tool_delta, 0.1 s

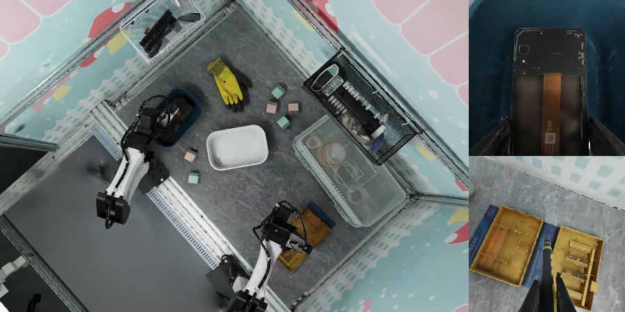R 230 1383 -252, 56 76 -33, -43 -7 -90, 15. L -264 1460 225, 36 83 43, 76 1 -65, 73. Camera 1517, 0 100 5, 100 0 0

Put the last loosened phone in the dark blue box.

R514518505484510525485 L493500506500499499458
